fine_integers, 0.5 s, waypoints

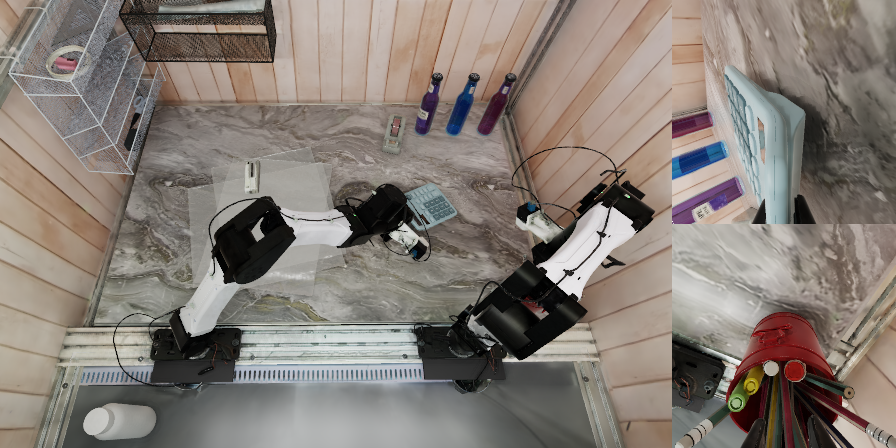R 129 -454 167, 1 1 -100, 45 -89 0, 23. L 311 -208 54, 44 -68 -59, -31 50 -81, 13. Camera -165 -12 924, 46 -1 -89, -1 -100 0
12852,-45378,16697,-30517,-7324,-218,2264,31144,-20831,5380,-7155,24861,-12604,1348

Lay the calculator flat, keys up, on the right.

12843,-45366,16699,-30512,-7337,-217,2180,30255,-21329,3307,-6675,25256,-12660,0
